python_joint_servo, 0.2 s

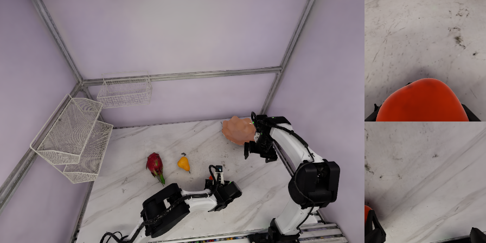R joints -3 101 91 -81 0 16, 316 -311 160, -2 0 -100, -31 -95 1, 92. L joints -70 125 78 -12 -41 -45, 274 -114 34, 75 -13 -65, -19 -98 -2, 71. Camera -79 64 869, 70 -3 -72, -8 -100 -3
right.servo_j([-0.051, 1.755, 1.588, -1.415, 0.000, 0.273])
right.gripper.move(0.092)
left.servo_j([-1.213, 2.173, 1.364, -0.201, -0.719, -0.791])
left.gripper.move(0.071)

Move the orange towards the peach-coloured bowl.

right.gripper.move(0.093)
left.servo_j([-1.214, 2.173, 1.364, -0.212, -0.715, -0.793])
left.gripper.move(0.051)
